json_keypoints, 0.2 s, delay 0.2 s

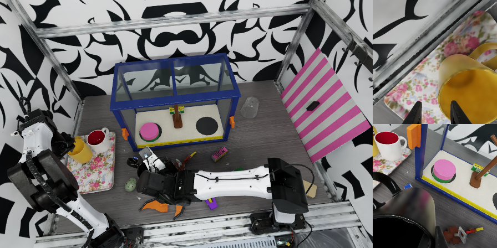R 214 127 193, 78 30 -55, 47 -86 19, 7. L 335 512 119, 9 18 -98, 76 -65 -4, 32. Camera -93 30 889, 56 -4 -83, -10 -99 -3
{"right": {"points": [121.0, 90.4, 259.1, 207.9, 138.5, 190.3, 220.7, 115.4, 195.6]}, "left": {"points": [323.4, 490.7, 236.6, 354.4, 495.4, 117.9, 315.1, 528.8, 120.2]}}

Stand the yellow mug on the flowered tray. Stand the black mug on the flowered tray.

{"right": {"points": [121.1, 90.3, 259.1, 209.5, 135.5, 191.0, 219.0, 118.4, 194.9]}, "left": {"points": [269.2, 419.3, 310.6, 299.1, 409.9, 191.8, 258.8, 443.3, 190.6]}}
